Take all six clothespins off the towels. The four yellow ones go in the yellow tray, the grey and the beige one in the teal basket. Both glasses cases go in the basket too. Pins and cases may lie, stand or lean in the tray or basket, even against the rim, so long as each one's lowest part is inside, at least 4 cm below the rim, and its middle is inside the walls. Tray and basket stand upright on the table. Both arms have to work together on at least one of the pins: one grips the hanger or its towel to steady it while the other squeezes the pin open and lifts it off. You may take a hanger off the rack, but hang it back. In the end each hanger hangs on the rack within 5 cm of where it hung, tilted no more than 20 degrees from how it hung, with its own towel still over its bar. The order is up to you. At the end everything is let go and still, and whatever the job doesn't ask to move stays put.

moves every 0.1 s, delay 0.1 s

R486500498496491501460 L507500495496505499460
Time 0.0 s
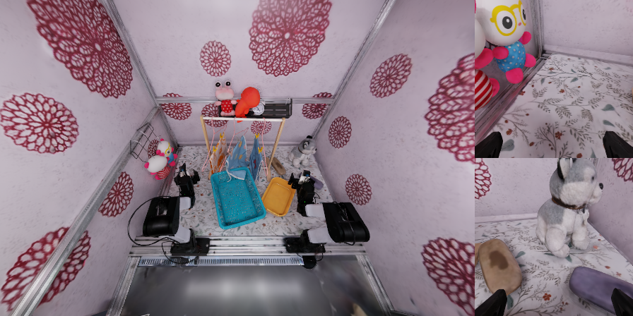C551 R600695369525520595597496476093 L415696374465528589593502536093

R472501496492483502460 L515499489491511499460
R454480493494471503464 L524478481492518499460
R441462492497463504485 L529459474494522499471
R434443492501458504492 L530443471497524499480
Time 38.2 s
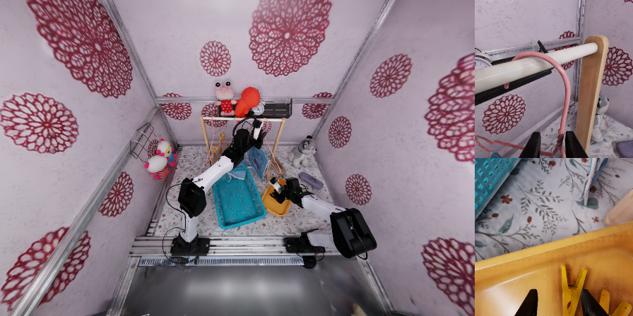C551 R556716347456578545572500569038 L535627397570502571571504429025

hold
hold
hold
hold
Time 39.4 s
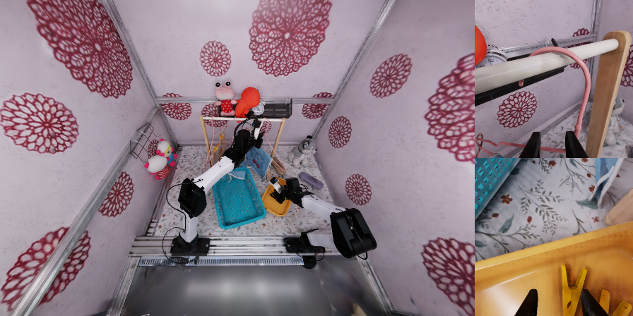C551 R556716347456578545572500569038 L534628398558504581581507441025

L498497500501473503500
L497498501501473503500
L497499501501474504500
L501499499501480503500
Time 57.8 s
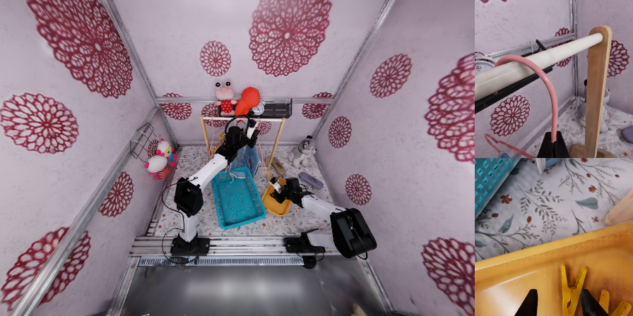C551 R556716348456578545572500569039 L529628398576504565564512424003

L497498498500502500524
L497498498500502500524
L497498499500501500515
L497500500
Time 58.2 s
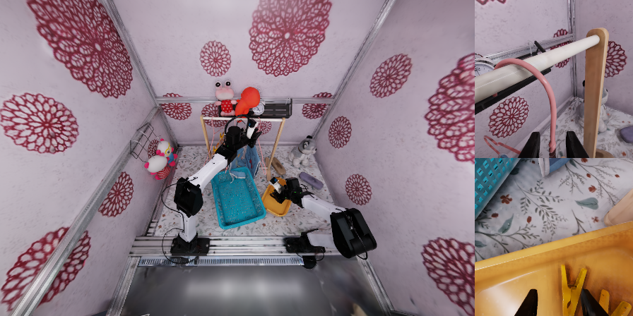C551 R556716348456578545572500569039 L529627398577503564563513424027

L499502500
L500504500
L500504501
L500503501
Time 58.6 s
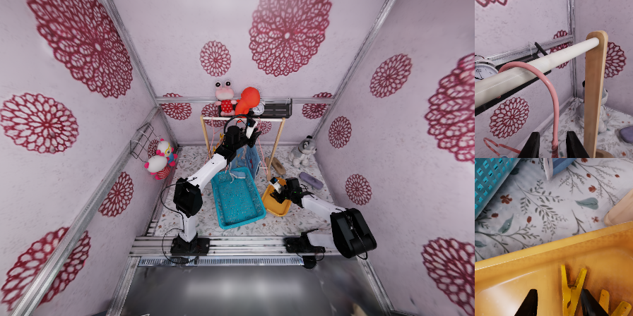C551 R556716348456578545572500569039 L529627398577503564563513423027

hold
hold
hold
hold
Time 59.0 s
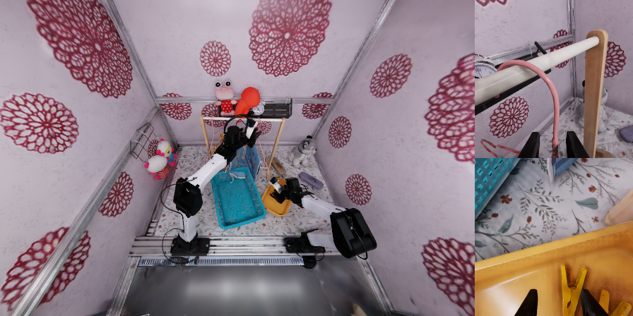C551 R556716348456578545572500569039 L529627398577503564563513423027

hold
R503494491496500499500 L492499492
R506487482492500498500 L483498485500501500500
R508462484494501499500 L469498474499499499500
R507441489498502501500 L459493467499498497500
R505426500504505505487 L450495458497494495510
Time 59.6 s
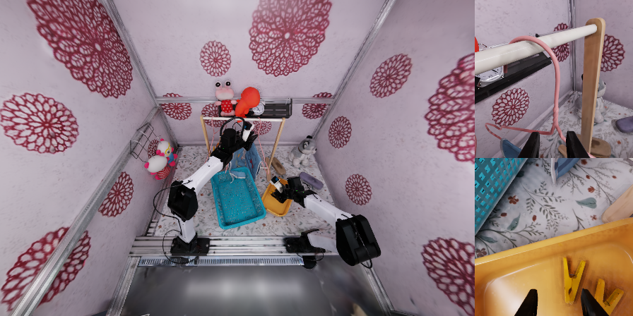C551 R557705346457578545573500568039 L520630392576507565564511424027

R501422506507506507487 L444497454494491493510
R499424510508508509492 L441504451490489492505
R498423514508509509500 L440507452488488492500
R496421518511511510500 L439513454486487493500
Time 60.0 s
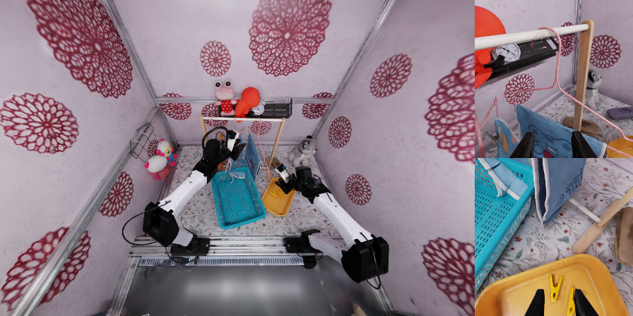C551 R557680351455568557576496564027 L503629376571507570570504428036

R494417523514512511500 L439519454484486494500
R486418527517514513500 L444520458484487494500
R475419530520515514500 L448520461485488494500
R459427533522515515500 L460515473489490496500
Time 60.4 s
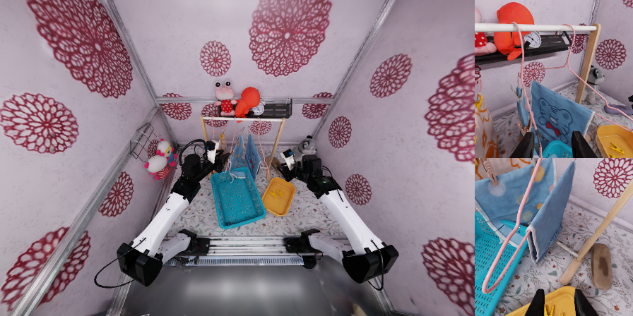C551 R552650359454549574583494555027 L480629357561508579579492439036

R450431536525515517500 L471513483492492497500
R441443535525515517500 L487513494493496499500
R437450533525515518500 L495515502493498499500
R433459530524514518500 L500514505494500500500
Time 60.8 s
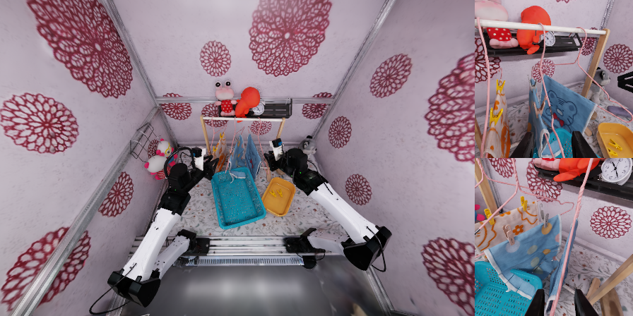C551 R530636368454528584587493549027 L473629351556509582583488445036

R432463527523512518500 L501512505495500500500
R440469526519510515500 L501511505496500500500
R449473525515507512500 L502510505496500500500
R466477527510505509500 L502509504497500500500
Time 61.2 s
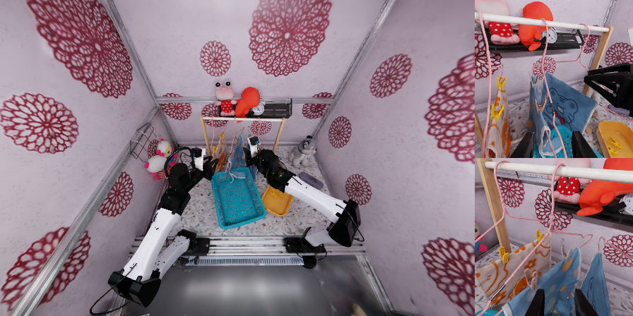C551 R508634374456512589589493545027 L472630352555510583583487446036

R476483529507504506500 L501505503
R485488527505503504500
R489492526503503503500
R494496518502502502500
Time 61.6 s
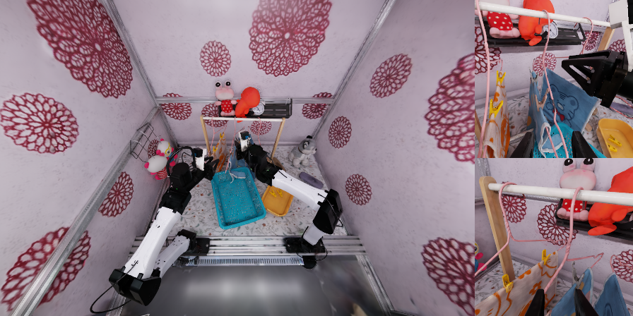C551 R498631383457505590590496543027 L473632353555512582583486446036

R499496512502502502500
R500497505
R499497503
R499497503
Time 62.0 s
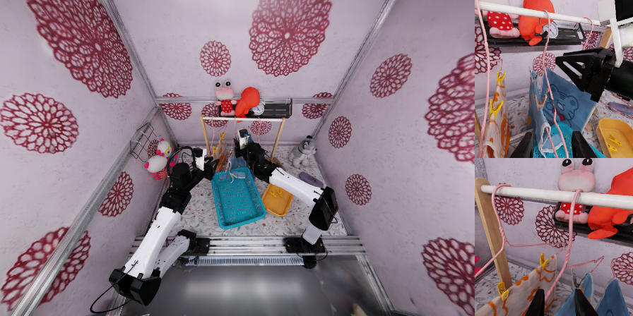C551 R498630385458504591591496542027 L473632353555512582583486446036

R499497503
R499498503
R500499503
R501499502
R501499501
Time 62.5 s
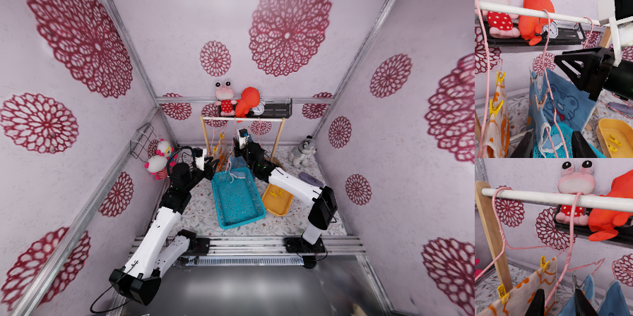C551 R497630386458503591591497542027 L473632353555513582583486446036

R501499501
hold
hold
hold
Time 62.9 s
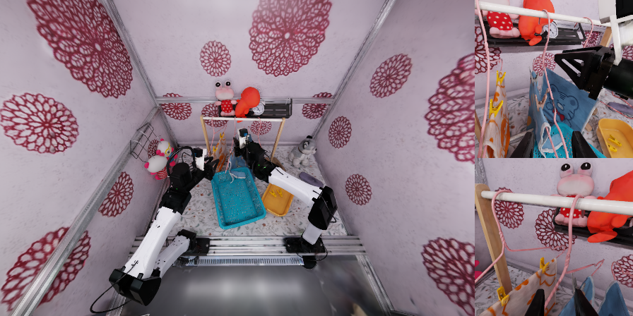C551 R497630386459502591591497541027 L473632353555512582583486446036

hold
R499502508498500501500
R497502515497499503500
R497503522497499504500
R496507523496498504500
R493509520496498502500
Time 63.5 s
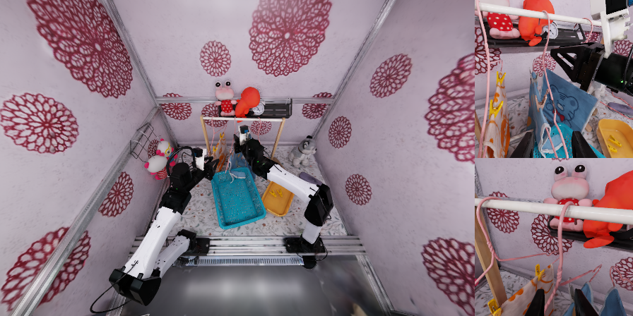C551 R498628392461501592592500539027 L473632353555512582583486446036

R490507517496497501500
R488505514497497500500
R489504513498498500500
R492505508497498500500
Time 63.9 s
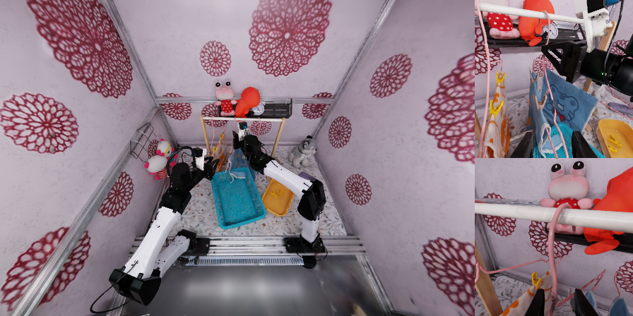C551 R496628399461500592592502539027 L473632353555512582583486446036

R495507503497498499500
R497507500497498499495
R497506499497498499495
R497506498498498499494
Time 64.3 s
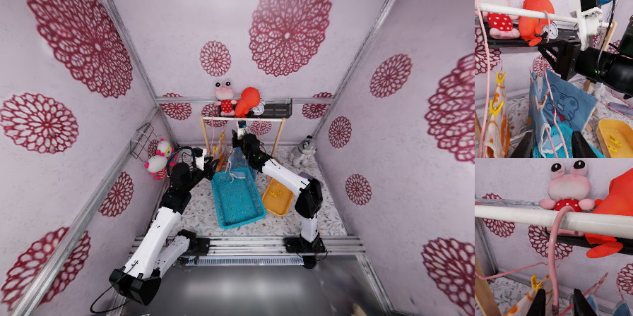C551 R495629400461501592592502539022 L473632353555512582583486446036

R497506498498498499494
R497505499498498500494
R498505499498498500494
R499504499498499500494
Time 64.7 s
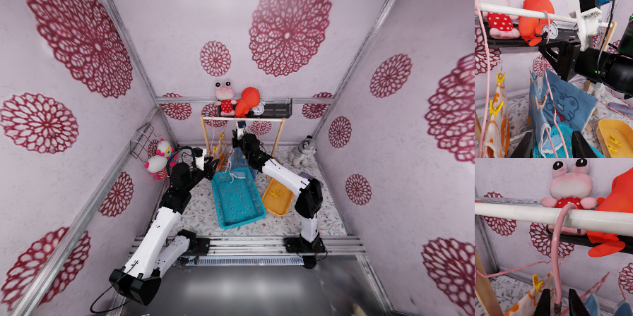C551 R495629400460502591591502540015 L473632353555512582583486446036

R500503500499500500495
R500501500
hold
hold
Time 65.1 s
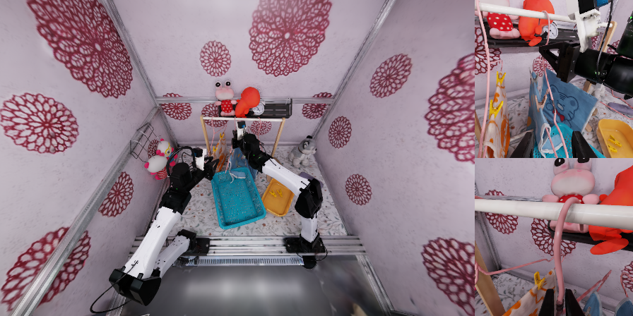C551 R494630400459503591591502541010 L473632353555512582583486446036

hold
R500500500500500500495
R500500500500500500495
R500500500500500500495
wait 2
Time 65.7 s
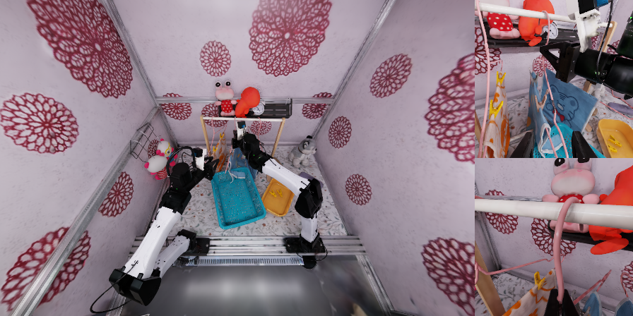C551 R494630400459503591591502541003 L473632353555512582583486446036

hold
R500500500500500500507
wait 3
R497496498500497500500 L499496509500502500500
R495492497500494499500 L497492519500504500500
R495491495500488500500 L502497536501503500500
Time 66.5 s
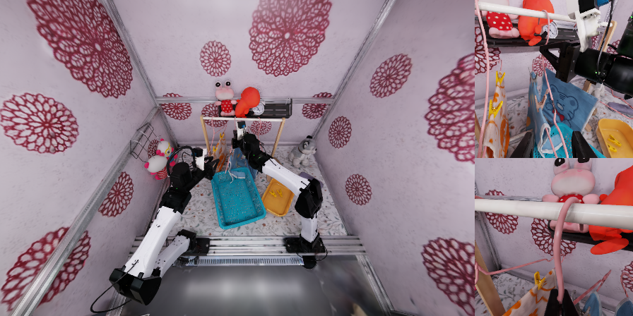C551 R494630400459503591591502541003 L472632354556513582583485446036

R495490493501482500500 L508503545503502501500
R498491493502480501500 L524525539502502501500
R501491491502480501500 L534534529504502501500
R506492492501485501500 L536532517504502501500
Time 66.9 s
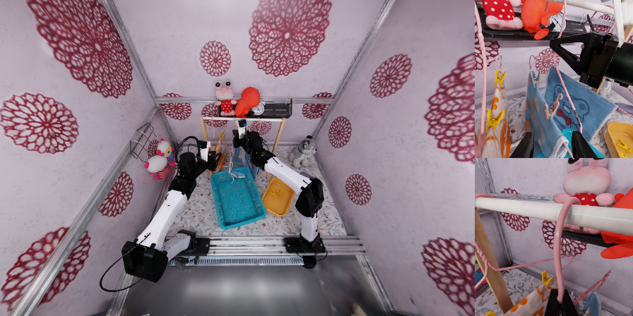C551 R493630400447504584584503553003 L476639368557517580582483445036

R509492494501489500500 L531530516502501501500
R508492494501493500500 L520518518
R507492494501496500500 L516510519502498500500
R507492494 L513507518501498500500
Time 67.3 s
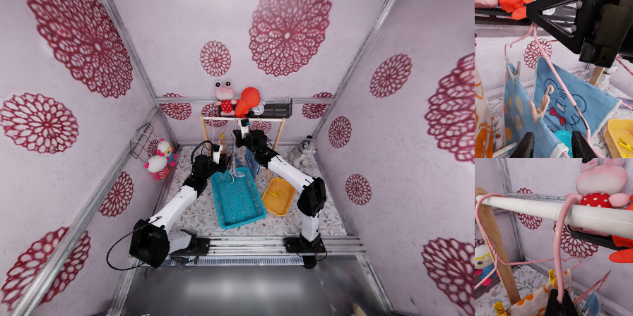C551 R494630400437504578578504563003 L487650373560518578580484442036

R507492494 L512503518500499500500
R507492494 L508496513
R507492495 L504491507
R506492496 L502491502
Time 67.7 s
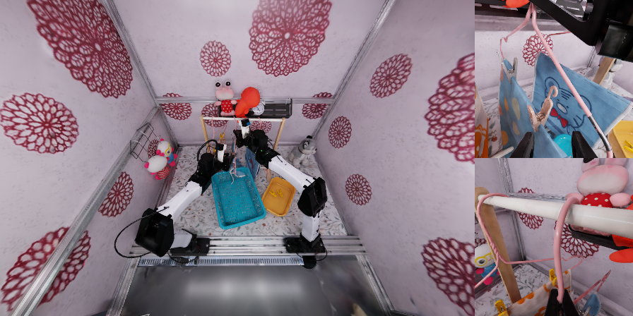C551 R494630400437504577577504563003 L490654377560520577580484442036

R504492497 L501493501
R502492497 L501493501
R501492497 L501493502
R500492498 L501494501
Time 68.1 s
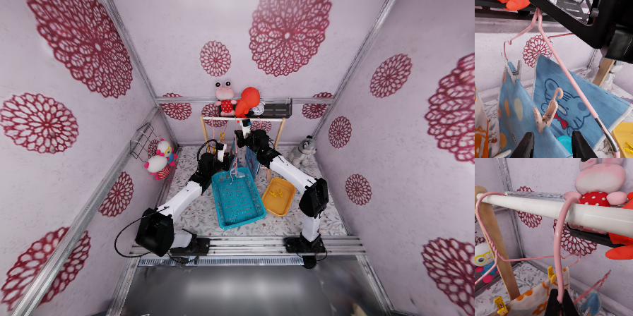C551 R496630399437505577578504563003 L490653377560519578580485442036

R500493498 L500496501
R500493499
R500493499
R499494499
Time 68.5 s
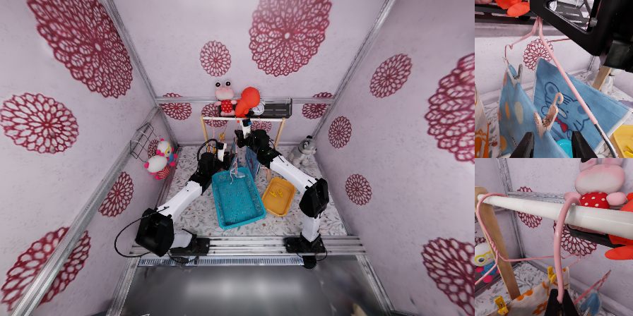C551 R496630399437505577578504563003 L490652378560518578580485442036

R499495499
R499495499
R500495500
R500495500
R500496500
R499496500
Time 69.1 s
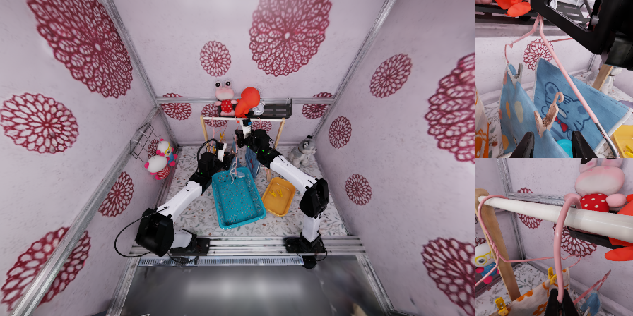C551 R496629399437504577578504563003 L490652378560518578580485442036

R500497500
hold
hold
hold
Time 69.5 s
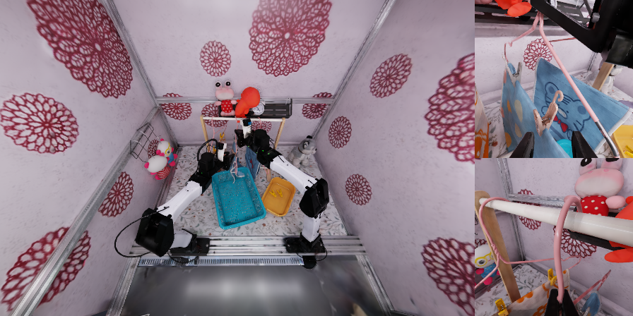C551 R496629399437504577578504563003 L490652378560518578580485442036

hold
L502503506
L504506512501501499500
L506508517
L506507518502502498500
L505500512503502497500
